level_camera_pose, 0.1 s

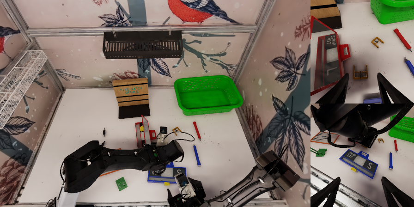R 89 759 196, -32 55 77, 90 -8 43, 88. L 30 810 397, 12 68 72, 99 -2 -14, 61. Camera 876, -1 77 63, 100 1 0
R522690299468555577590492543088 L507703349512568572599498486061

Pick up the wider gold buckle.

R522690299468555577590493543089 L506706349509568573599500487063
